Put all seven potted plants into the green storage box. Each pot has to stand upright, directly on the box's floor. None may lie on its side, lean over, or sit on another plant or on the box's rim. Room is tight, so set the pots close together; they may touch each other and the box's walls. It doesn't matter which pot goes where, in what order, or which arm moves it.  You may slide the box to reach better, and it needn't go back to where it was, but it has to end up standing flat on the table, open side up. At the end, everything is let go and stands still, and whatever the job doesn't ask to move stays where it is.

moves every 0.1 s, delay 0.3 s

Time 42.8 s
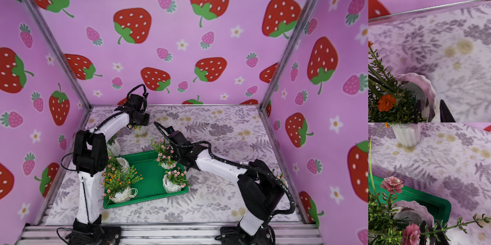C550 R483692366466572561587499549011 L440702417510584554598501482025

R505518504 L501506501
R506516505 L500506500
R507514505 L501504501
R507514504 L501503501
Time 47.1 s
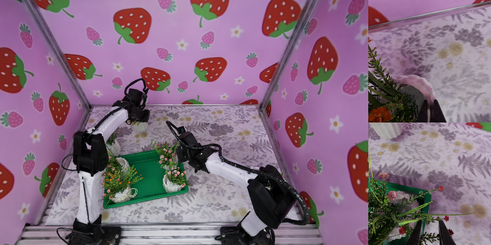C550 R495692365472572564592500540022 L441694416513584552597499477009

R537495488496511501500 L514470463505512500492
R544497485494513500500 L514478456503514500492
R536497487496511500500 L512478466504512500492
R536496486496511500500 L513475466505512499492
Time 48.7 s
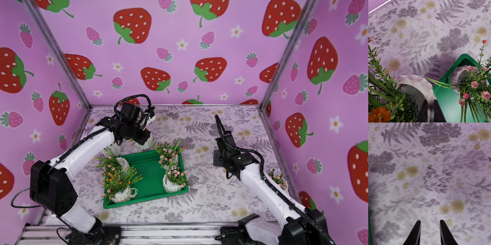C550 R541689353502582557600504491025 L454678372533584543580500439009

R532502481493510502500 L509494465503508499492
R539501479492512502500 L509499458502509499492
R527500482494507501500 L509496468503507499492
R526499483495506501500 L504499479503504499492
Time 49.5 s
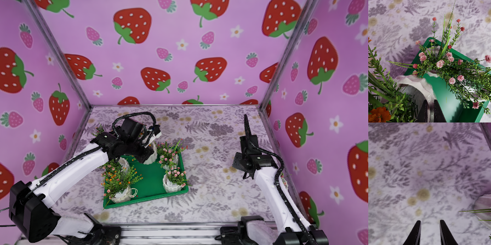C550 R564690345516588545593503463025 L461677351540584536568499426009

R527492489498503501500 L502490502506499497492
R536492487498506501500 L502489503506499497492
R526493491498503501500 L501491501505499497492
R520496493498500501500 L500491501505500497492
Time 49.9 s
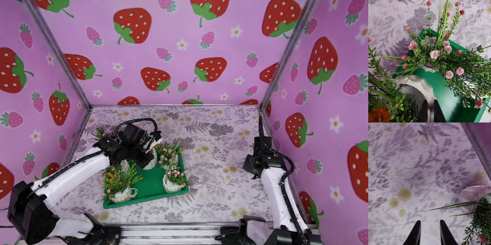C550 R575691340520590538588501453025 L461682348540585534567499426009

R518497494498499502500 L500493501504500498492
R520497494499500501500 L501496500
R518496495499500501500
R513495498500499501500 L500502500
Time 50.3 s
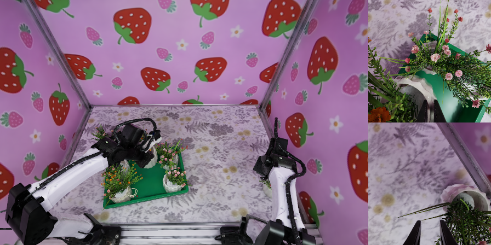C550 R585691336523591533583499445025 L461680349541583537567500426009

R507493501 L499502500
R504495502502497500500 L499502500
R502498502502497500500
R503500502502497500500
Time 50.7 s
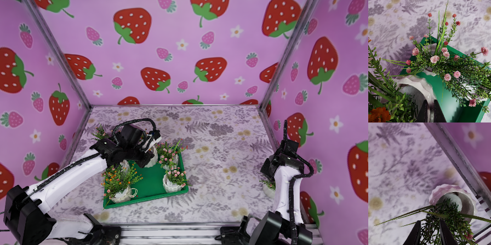C550 R592693333524593529581498441025 L461679349542582538567501426009

R504503501502497500500
R503506501502497501500
R503508500501497501500
R501505501501497501500
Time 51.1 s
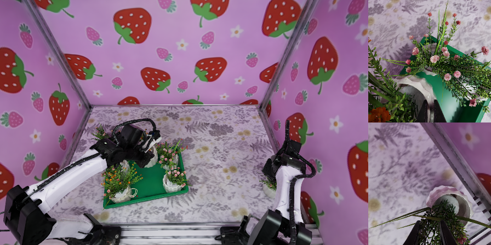C550 R593693333524592530581498441025 L461679349542582538567501426009

R500502502501497501500
R498500502502497501500
R498500501
R498500501
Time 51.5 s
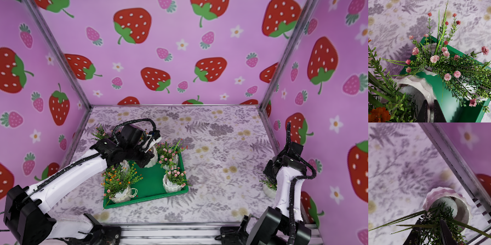C550 R595695333524592530581498441025 L461679349542582538567501426009

R497500501
R497500501
R498500500
hold
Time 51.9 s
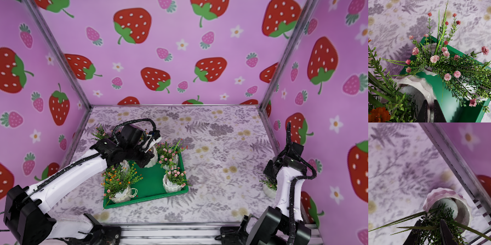C550 R595695333524592531582498442025 L461679349542582538567501426009

R500498500
R500498500
hold
hold
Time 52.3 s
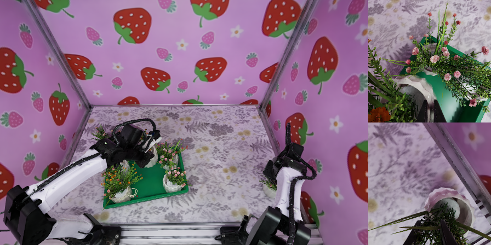C550 R594695333522592532583500444025 L461679349542582538567501426009

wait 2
R499508501 L499511500500500499492
R498516502 L498521500499500498492
R497523502 L499534500499500497492
R499522503 L501533502500500495492
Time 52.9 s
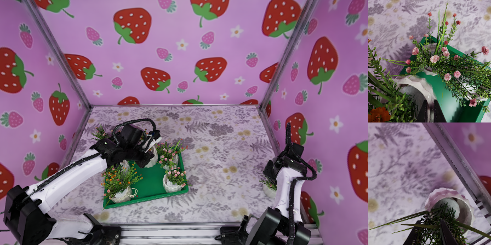C550 R594695333522592532583500444025 L461680349542582538567501426009

R500516505 L504521506502500494492
R501510506 L507515510504500494492
R501507506 L509511513504500494492
R500507504 L509512512504501495492
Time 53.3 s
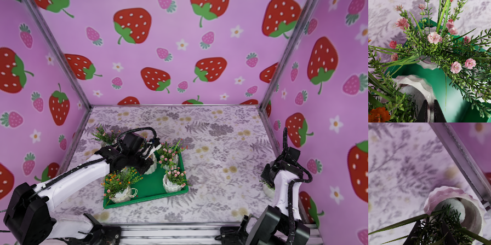C550 R593701332522592531582500443025 L459692346541585535567498426009

R499507503 L507512510502500497492
R498507502 L506509509502500497492
R498505502 L506506509502500497492
R498504501 L506506508502500497492
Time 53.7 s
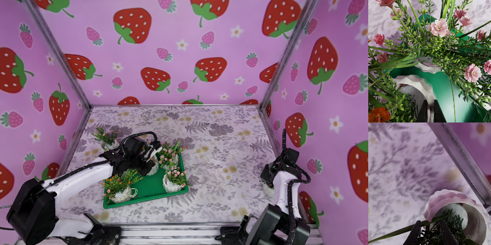C550 R594703333523592533582500443025 L460698348543583536567498426009

R498504501 L505506508
R498504501 L504506506
R498504501 L503506505
R500502500 L502504504
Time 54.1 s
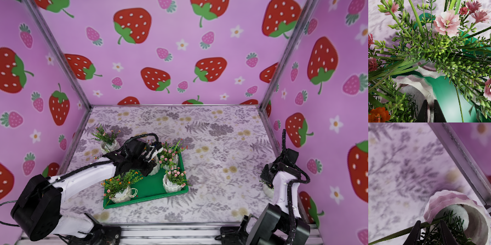C550 R594703333523591533582500443025 L461701349543582537567498426009

L502502503
L501502502
L501502502
L501502501
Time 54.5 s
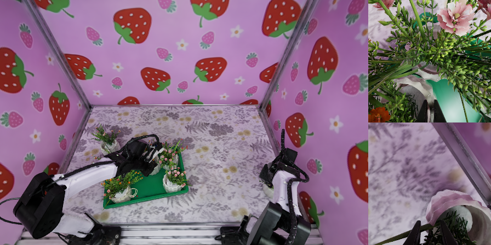C550 R593704334522592533583500444025 L462703350544582538567498426009

L501502501
hold
hold
L500502499
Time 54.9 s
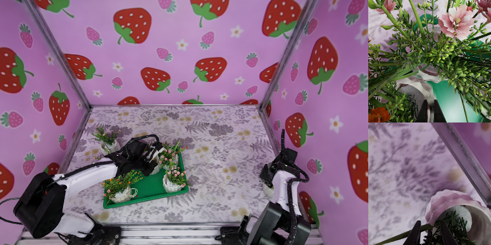C550 R593704334522592532582500443025 L462703350544581538567498426009

L500502498
L499502498
L499502498
L500502498
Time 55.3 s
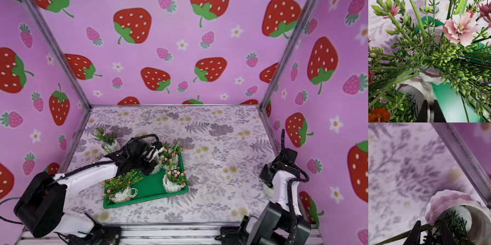C550 R594704334522592532582500443025 L463702351545580539567498426009

L500502498
L499502498
L499502498
L500502498
L500502498
L500502498
L499502498
L500502498
L500502498
L499502499
L500502498
L500502498
R500500500500500500475 L499502499499501500514
R500500500500500500475 L499502499499501501513
R499500500500500501492 L499501499499500501511
R499500500500500501493 L498498501
R499500500500499501493 L498496502
R499500500500499501493 L499496502
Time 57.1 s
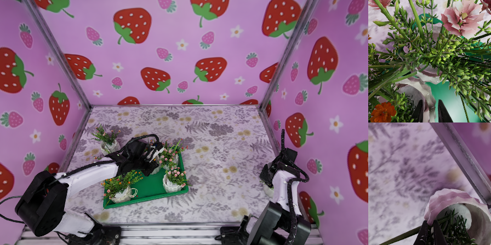C550 R594704333523592532582499443008 L463704350546581536566496425021

R499492500 L498481502
R498485501 L498466502
R499482501 L499460502
R489468502501497499493 L499442504501500502500
R478457502502494497493 L497433503499500504500
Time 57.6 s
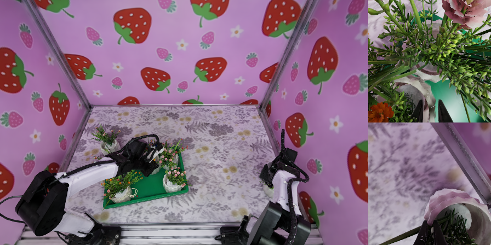C550 R593704333521592531582500443008 L462703350545582535567496425021

R467457501503491497493 L489436504497500506500
R462462498503491497493 L480449502496500508500
R462472493501493498493 L471466499493500510500
R474481492500496498493 L476482496492500509500
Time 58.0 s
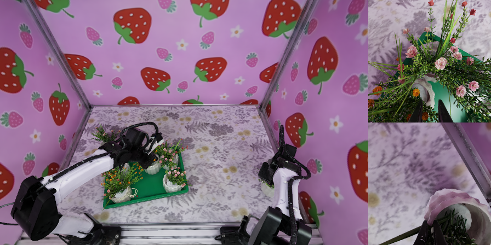C550 R588697333518593531586501448008 L463686352545582536567497425021

R476480494501497498493 L472494500492501509500
R474477496502496497493 L466502504492502508500
R467474498503493497493 L458502511493502508500
R475476500504495497493 L469499509495502506500
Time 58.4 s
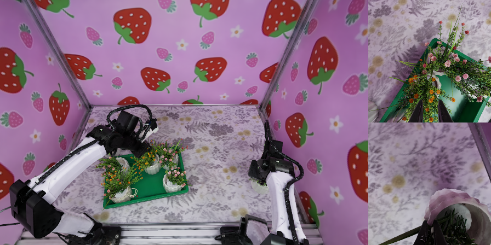C550 R575691332513593533591502460008 L457672354539585535568498426021

R477478498504496497493 L473500508496504505505
R475478497504496497493 L472504509496505505505
R468476497504493497493 L467507512495505505500
R477477499505496498493 L472506512496503504500
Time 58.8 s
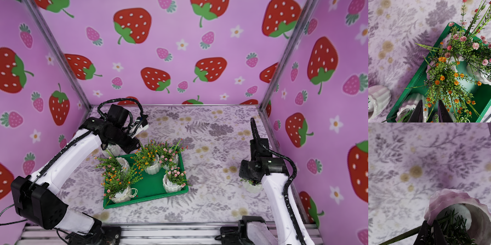C550 R564687331509594534595502470008 L445674358532590530570499429021

R479478500505496498493 L474507510497504504500
R476479499504495498493 L473507511497505504500
R468477499504492498493 L467509514496504505500
R475480501504494498493 L473507513497503504500
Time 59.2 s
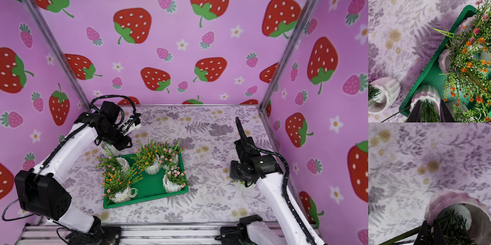C550 R552682330505593535598502482008 L434677361526594524569499428025

R477480502504495498493 L474510512497503504500
R475481501504494498493 L471511512497504505500
R467478501504491498493 L464513515497503506500
R475481502505494499493 L470510513498502505500
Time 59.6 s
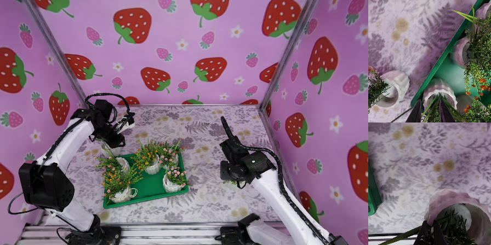C550 R541678329500594535600502495008 L424680365523596519569498427025

R475481503505494499493 L474512511498503505500
R474481502505493499493 L475512511498503505500
R465478501505489499493 L471515514498503505500
R473480503505492500493 L475513511498502504500
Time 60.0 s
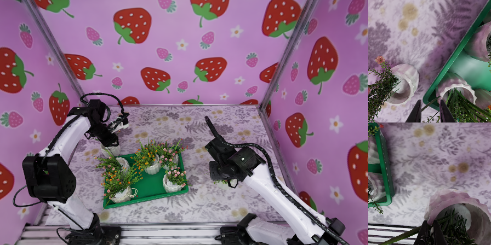C550 R530674327496594535600502507008 L414685368519597515568498427025

R474481503505492499493 L483513509499502503500
R472481502505491499493 L491512508501502502500
R464479501505488499493 L493514508502502502500
R472482502505491500493 L494515505
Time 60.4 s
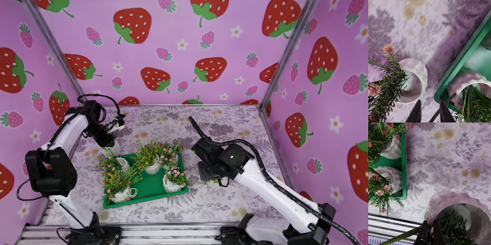C550 R519670327492594534598502520008 L407690370516598512568498426025

R473482502505491500493 L494513502
R470482501505490500493 L496509502
R461480501505486500493 L497506502
R470483502505489501493 L497507500
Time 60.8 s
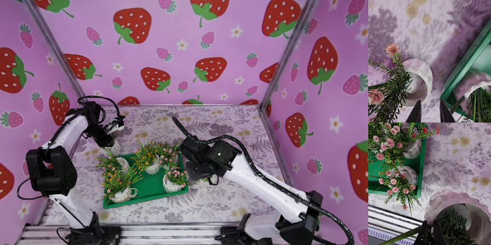C550 R508667326488594533595501532008 L405693372515598514566500425025

R470484502504489501493 L497507500
R468483500504488501493 L498506499
R458481499504486501493 L498504499
R467484499503488501493
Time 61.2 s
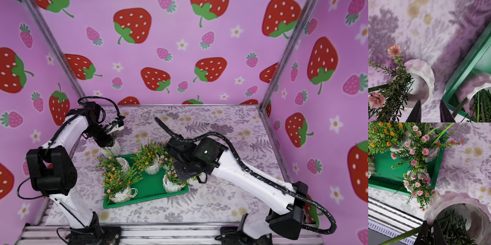C550 R497664325484593532590501543008 L405693373515598514566501425025

R468487498503488501493
R468487497503488500493
R460485497503486501493
R467487497503489501493
